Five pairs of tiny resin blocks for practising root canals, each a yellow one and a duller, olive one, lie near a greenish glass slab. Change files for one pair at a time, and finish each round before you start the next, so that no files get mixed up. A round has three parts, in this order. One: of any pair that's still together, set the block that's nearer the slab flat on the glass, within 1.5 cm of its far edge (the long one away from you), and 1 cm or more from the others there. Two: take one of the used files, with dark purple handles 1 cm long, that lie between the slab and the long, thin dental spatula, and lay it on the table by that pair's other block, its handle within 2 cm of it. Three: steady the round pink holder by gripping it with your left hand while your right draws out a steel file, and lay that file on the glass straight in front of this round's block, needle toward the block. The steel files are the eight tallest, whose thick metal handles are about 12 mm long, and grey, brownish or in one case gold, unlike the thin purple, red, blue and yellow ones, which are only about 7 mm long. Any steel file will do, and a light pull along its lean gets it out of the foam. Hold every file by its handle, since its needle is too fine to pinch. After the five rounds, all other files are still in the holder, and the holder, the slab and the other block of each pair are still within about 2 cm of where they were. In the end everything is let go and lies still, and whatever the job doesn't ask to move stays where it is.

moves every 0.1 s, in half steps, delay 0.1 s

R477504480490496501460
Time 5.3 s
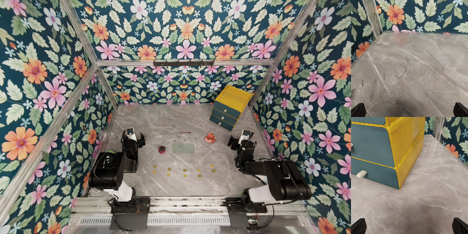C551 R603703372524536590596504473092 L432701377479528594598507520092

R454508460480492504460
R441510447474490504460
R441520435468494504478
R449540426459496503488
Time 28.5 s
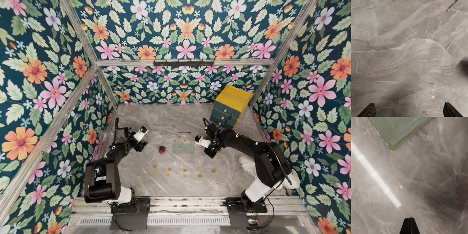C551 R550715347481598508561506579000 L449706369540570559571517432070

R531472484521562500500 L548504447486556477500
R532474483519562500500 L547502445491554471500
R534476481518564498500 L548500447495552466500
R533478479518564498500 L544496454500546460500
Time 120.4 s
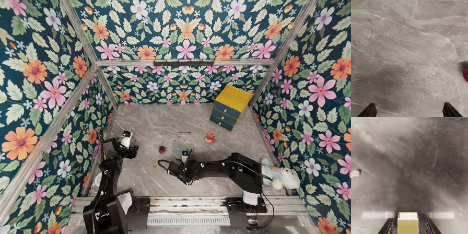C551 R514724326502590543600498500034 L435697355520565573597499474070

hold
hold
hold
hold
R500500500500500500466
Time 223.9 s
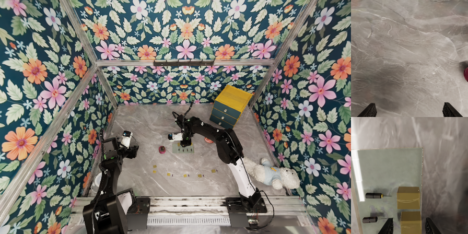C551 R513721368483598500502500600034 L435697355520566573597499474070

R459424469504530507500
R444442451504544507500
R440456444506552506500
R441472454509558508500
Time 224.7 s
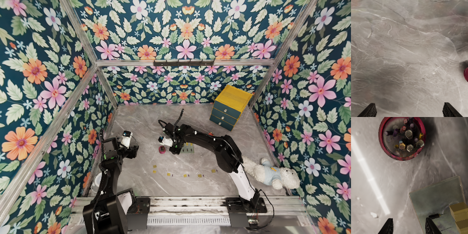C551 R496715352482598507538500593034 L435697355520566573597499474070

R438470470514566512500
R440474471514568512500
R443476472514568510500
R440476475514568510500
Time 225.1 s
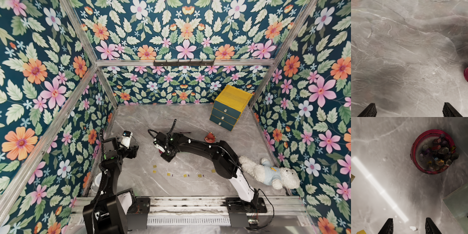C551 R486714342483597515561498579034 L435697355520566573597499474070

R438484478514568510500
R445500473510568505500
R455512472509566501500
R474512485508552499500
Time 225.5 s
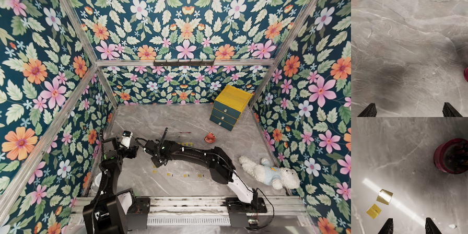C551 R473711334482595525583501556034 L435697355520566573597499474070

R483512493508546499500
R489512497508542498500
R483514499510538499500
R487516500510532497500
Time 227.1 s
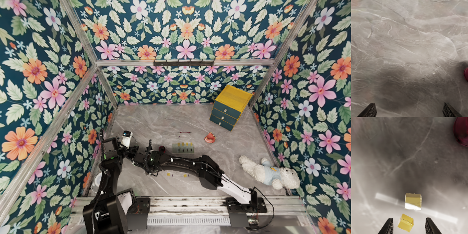C551 R467717328489595531595501530034 L435697355520566573597499474070

R504508520508502498500
R503506516506502498500
R502500512
R502502506
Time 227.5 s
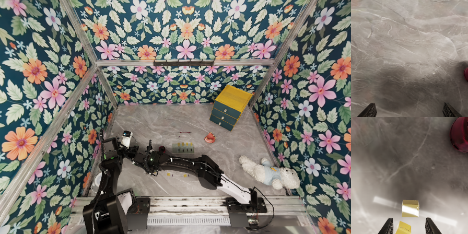C551 R467718330490594534596500529034 L435697355520566573597499474070

hold
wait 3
R500508500499502498500
R500514500
R500516500499502496500
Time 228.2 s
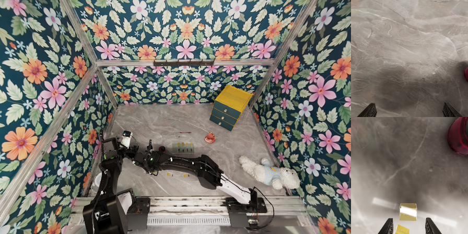C551 R467720331491594534596499529034 L435697355520566573597499474070

R496514501
R493508504
R495508504
R497508505
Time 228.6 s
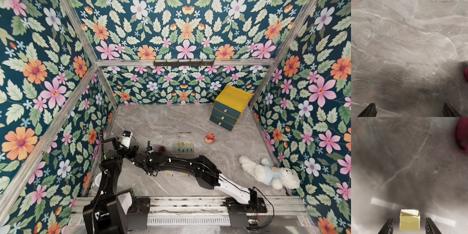C551 R467723331492594534596498529034 L435697355520566573597499474070

R499506504
R499504504
hold
hold
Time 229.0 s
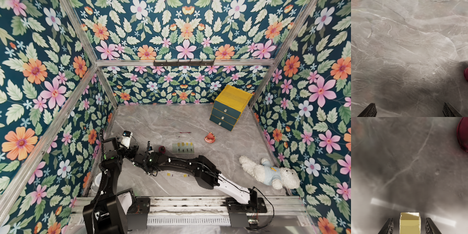C551 R466724331492594534596498529034 L435697355520566573597499474070

hold
hold
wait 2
R502502499500502500466
R502502499500502500466
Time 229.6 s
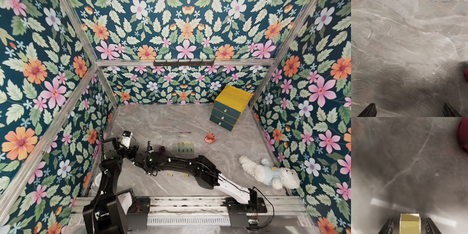C551 R466724332492594534596498528027 L435697355520566573597499474070

R502502499500502500482
R502500499499502498482
R501500497499500498482
hold
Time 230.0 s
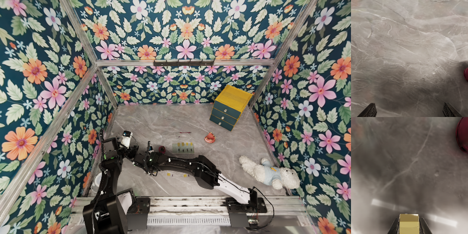C551 R466724332492594534596498527019 L435697355520566573597499474070

hold
R500466500
R501430497
R504390501500498500490
R509364503500494500490
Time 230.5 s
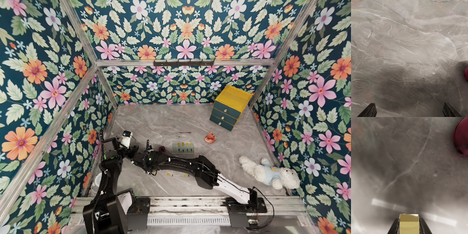C551 R466719332492594534596499527019 L435697355520566573597499474070

R526384515499480496490
R548420527499466490490
R568468535496454482490
R555464541496446493490
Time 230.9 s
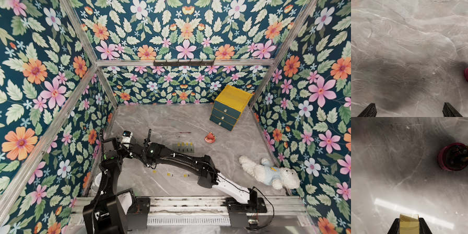C551 R471708337494594533593493536019 L435697355520566573597499474070

R529442543499440511490
R507432542502436520490
R502436539503434522490
R500444538502434520490
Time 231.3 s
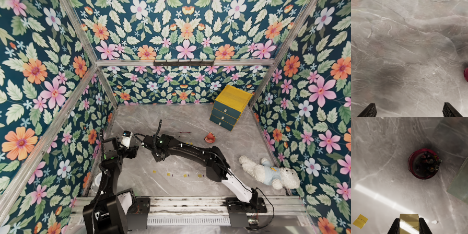C551 R479707344491596528584492554019 L435697355520566573597499474070

R504452539502434518490
R508456539501434516490
R512456538501432516490
R512454536502432518490
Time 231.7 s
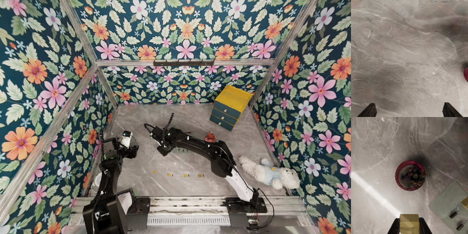C551 R484707352483596522568495573019 L435697355520566573597499474070

R513454534502432518490
R514454531501432516490
R514456529501432516490
R515458529501432516490
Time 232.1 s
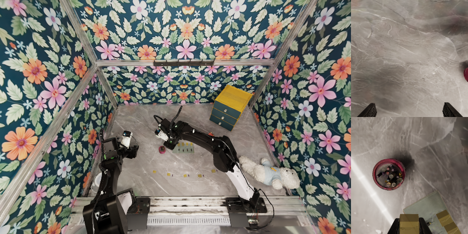C551 R491708361477596514544498590019 L435697355520566573597499474070

R514468529501432516490
R515482529498432513490
R510516518497440511490
R504540505497452509490
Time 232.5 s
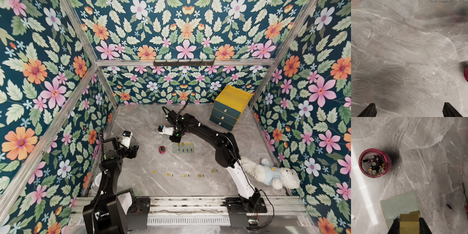C551 R495706369470595510523497597019 L435697355520566573597499474070

R498546492494462508490
R489538493497468511490
R481520493498476513490
R483514493498482513490
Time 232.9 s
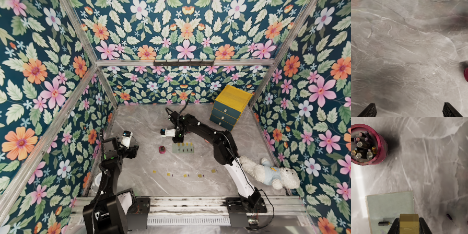C551 R498714370471596503508499600019 L435697355520566573597499474070

R482510495498488513490
R483512493497490511490
R484514490497492511490
R486514490497492511490
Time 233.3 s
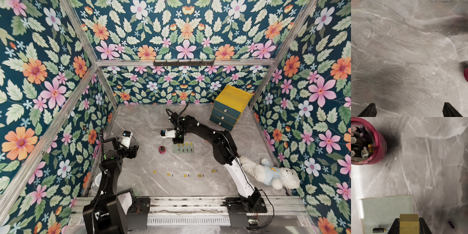C551 R498717370470595503505498600019 L435697355520566573597499474070

R486512490497492511490
R483506493497492511490
R481498493497492511490
R483496493497492511490
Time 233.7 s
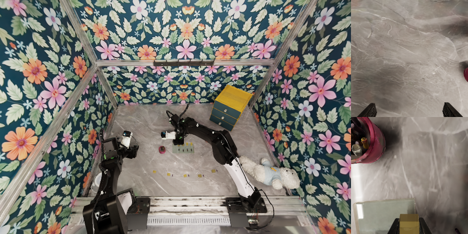C551 R498721370470595503505498600019 L435697355520566573597499474070

R484494490497492511490
R484492490497492511490
R486492490495492510490
R486490490495492510490
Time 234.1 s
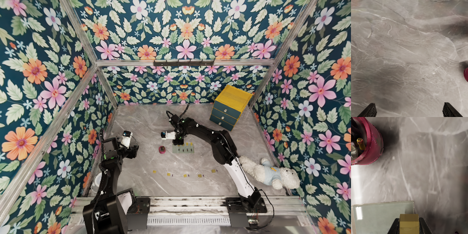C551 R498721370469595503504498600019 L435697355520566573597499474070

R489490491497494509490
R492490494498496507490
R495492497
R497490499
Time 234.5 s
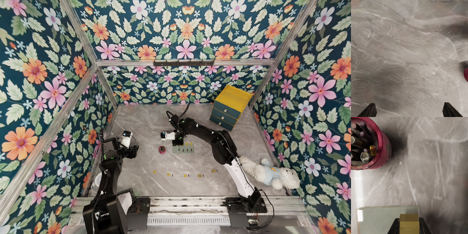C551 R496721369466594500501501600019 L435697355520566573597499474070

R498492501
R501492502
R501492502
R501492502
R501494502
R501492502
R501494502
R501494502
R501494502
R501494502
R501494502
R501494502
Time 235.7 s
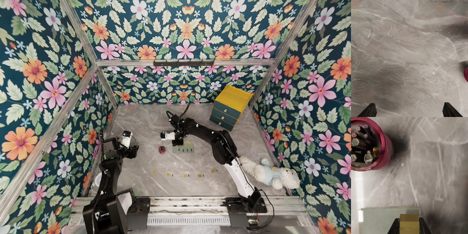C551 R496721369466594500501501600019 L435697355520566573597499474070

R501496502
hold
hold
hold
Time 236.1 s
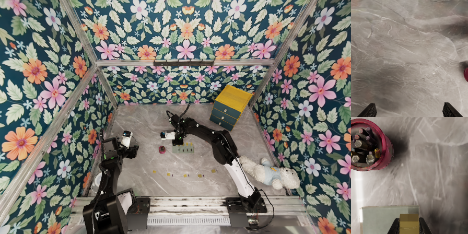C551 R496720369465594500501500600020 L435697355520566573597499474070

R503506501
R503512501
R503512501
R501508502
R501504502
hold
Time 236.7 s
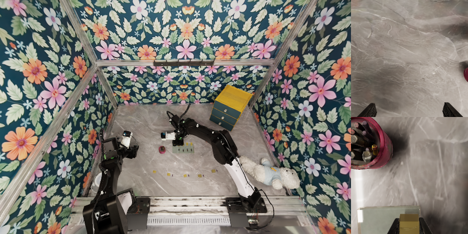C551 R497722369465594500501500600020 L435697355520566573597499474070

hold
hold
hold
R500500500500500500514
R500500500500500500508
